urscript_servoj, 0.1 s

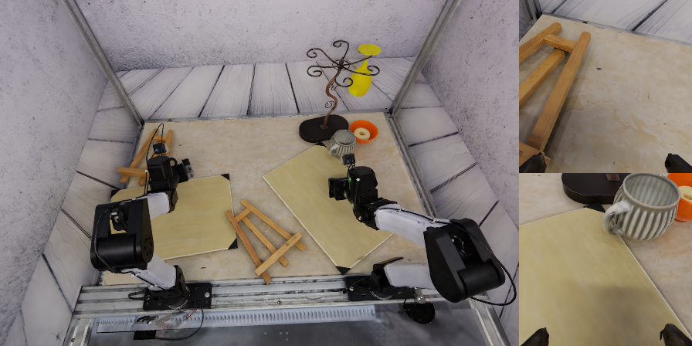R joints 15 74 24 14 10 3, 344 -245 92, 82 2 -58, 7 -100 7, 81. L joints 6 91 36 26 -2 -10, 426 347 106, 87 10 -48, 18 -98 13, 83. Camera -149 44 891, 56 0 -83, -4 -100 -2
servoj([0.2617, 1.2997, 0.4209, 0.2359, 0.1772, 0.0594]) # right
rq_move(36) # right
servoj([0.0965, 1.5914, 0.6207, 0.4493, -0.0294, -0.1664]) # left
rq_move(32) # left

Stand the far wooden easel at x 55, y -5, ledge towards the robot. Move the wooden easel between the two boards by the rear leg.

servoj([0.4060, 1.2292, 0.4989, -0.0252, 0.2377, 0.1179]) # right
rq_move(47) # right
servoj([0.1041, 1.6405, 0.7338, 0.3311, -0.0839, -0.3183]) # left
rq_move(43) # left
